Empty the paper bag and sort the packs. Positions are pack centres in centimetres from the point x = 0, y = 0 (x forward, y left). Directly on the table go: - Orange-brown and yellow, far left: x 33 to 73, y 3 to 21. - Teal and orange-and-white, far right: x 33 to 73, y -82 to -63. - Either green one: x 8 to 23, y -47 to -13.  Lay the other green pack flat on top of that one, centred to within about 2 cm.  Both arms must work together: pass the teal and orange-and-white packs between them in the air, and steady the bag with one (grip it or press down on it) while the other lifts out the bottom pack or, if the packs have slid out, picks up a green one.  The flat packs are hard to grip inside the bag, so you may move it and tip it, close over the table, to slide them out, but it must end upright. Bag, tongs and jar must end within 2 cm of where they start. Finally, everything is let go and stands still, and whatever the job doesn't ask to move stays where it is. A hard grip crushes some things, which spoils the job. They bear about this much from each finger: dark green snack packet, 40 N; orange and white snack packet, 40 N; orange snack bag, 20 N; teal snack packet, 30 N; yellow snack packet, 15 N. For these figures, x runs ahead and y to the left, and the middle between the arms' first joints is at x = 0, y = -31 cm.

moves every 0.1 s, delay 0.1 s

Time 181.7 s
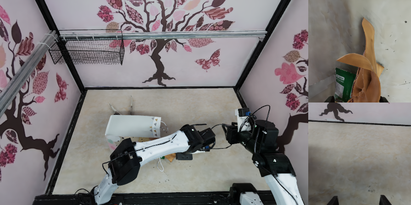C550 R583657349480548585598507520046 L531689333493595531500531405048

L509477500503504490500
L510479503504504491507
L509479504505503491500
L509479504506503492500
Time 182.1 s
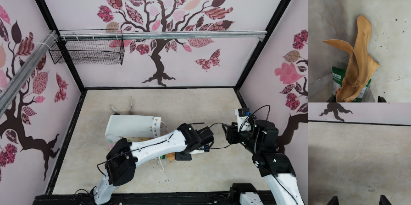C550 R583657349480548585598507520045 L531688332496596529499529404044

L508479504505503492507
L507483503505502494500
L504490502503501496500
L503497502502500499507
